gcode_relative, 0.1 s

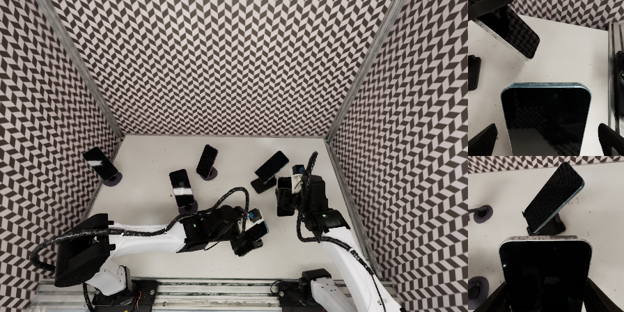R 297 -244 182, 73 20 -65, 13 -98 -15, 71. L 172 -120 138, 26 -79 -56, -95 -31 0, 98. Camera -96 -47 869, 63 0 -78, 1 -100 1

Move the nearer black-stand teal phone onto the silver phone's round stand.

T1 G91 G1 X0.0 Y0.0 Z0.0 A0.0 B0.0 C0.0 S59.6
T2 G91 G1 X0.3 Y-0.2 Z0.0 A0.0 B0.0 C0.0 S97.6
